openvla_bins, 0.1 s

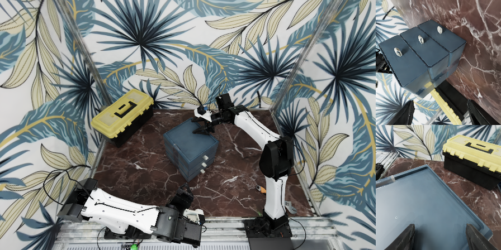R 33 6 843, -90 30 30, -7 -81 58, 68. L -25 271 688, 17 -32 93, -51 78 36, 66. Camera 894, 1 -63 -78

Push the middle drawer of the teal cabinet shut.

128 128 128 128 128 128 196 127 128 126 129 129 127 191
